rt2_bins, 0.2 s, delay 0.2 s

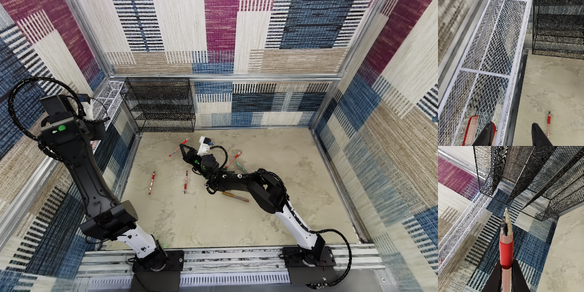R 437 221 208, 72 67 17, 41 -21 -89, 9. L 364 499 408, 71 26 -65, 21 -96 -16, 37. Camera -119 58 888, 63 -1 -78, -3 -100 -1

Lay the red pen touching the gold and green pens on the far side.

0 128 128 128 128 128 128 255 135 93 107 135 145 88 150
